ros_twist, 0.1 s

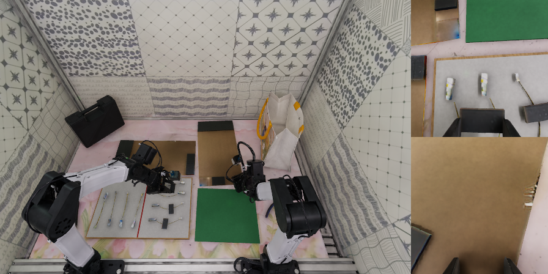R 366 -227 15, 62 28 -73, 42 -91 1, 41. L 290 67 74, 5 -57 -82, -99 5 -10, 38. Camera -116 -79 896, 63 0 -77, 0 -100 0

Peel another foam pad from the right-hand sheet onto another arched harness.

right_twist: {linear: {x: 0.000, y: 0.000, z: 0.000}, angular: {x: 0.00, y: 0.00, z: 0.00}}
right_gripper: {position: 0.042}
left_twist: {linear: {x: -0.018, y: 0.048, z: -0.033}, angular: {x: 0.02, y: 0.09, z: -0.01}}
left_gripper: {position: 0.032}
